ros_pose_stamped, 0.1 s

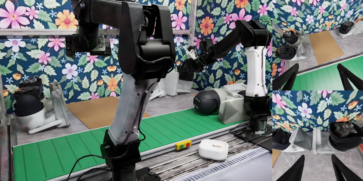R 505 -390 176, 86 13 -49, 4 -98 -18, 69. L 335 262 314, 77 -26 -58, -32 -95 0, 96. Camera -436 544 411, 81 -51 -27, -53 -85 1
right_pose: {position: {x: 0.5050, y: -0.3896, z: 0.1757}, orientation: {x: -0.863, y: 0.026, z: -0.497, w: 0.090}}
right_gripper: {position: 0.0691}
left_pose: {position: {x: 0.3348, y: 0.2619, z: 0.3145}, orientation: {x: 0.878, y: -0.142, z: 0.451, w: 0.073}}
left_gripper: {position: 0.0960}

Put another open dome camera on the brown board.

right_pose: {position: {x: 0.5134, y: -0.3874, z: 0.1691}, orientation: {x: -0.864, y: 0.023, z: -0.495, w: 0.089}}
right_gripper: {position: 0.0701}
left_pose: {position: {x: 0.3348, y: 0.2619, z: 0.3144}, orientation: {x: 0.878, y: -0.142, z: 0.451, w: 0.073}}
left_gripper: {position: 0.0964}
